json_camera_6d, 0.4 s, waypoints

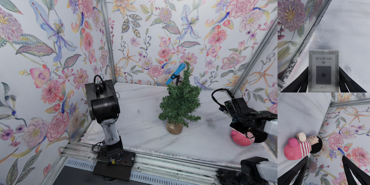R 576 143 611, 75 9 65, 38 -87 -32, 82. L -239 139 813, -18 54 82, 92 -19 33, 63. Camera 653, 0 -80 -59
{"right": {"position": [0.576, 0.143, 0.611], "rotation": [-0.536, -0.485, 0.691, 0.379, -0.870, -0.317], "gripper": 0.082}, "left": {"position": [-0.239, 0.139, 0.813], "rotation": [-0.337, -0.821, 0.461, 0.923, -0.192, 0.333], "gripper": 0.063}}

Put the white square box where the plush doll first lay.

{"right": {"position": [0.576, 0.143, 0.611], "rotation": [-0.537, -0.485, 0.690, 0.380, -0.869, -0.316], "gripper": 0.083}, "left": {"position": [-0.247, 0.166, 0.824], "rotation": [-0.225, -0.876, 0.427, 0.966, -0.145, 0.213], "gripper": 0.022}}
